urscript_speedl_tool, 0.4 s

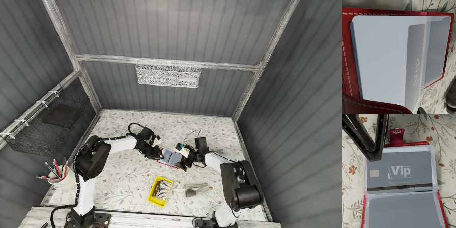R 72 787 404, -70 66 28, 37 0 93, 95. L -42 811 413, 69 71 -13, 68 -70 -21, 33. Camera 843, 2 71 70, 100 -3 0

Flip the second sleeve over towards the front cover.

speedl(in_tool([0.000, 0.000, 0.000, 0.00, 0.00, 0.00]), a=5) # right
rq_move(0) # right
speedl(in_tool([0.000, 0.002, -0.001, 0.00, 0.00, 0.00]), a=5) # left
rq_move(164) # left
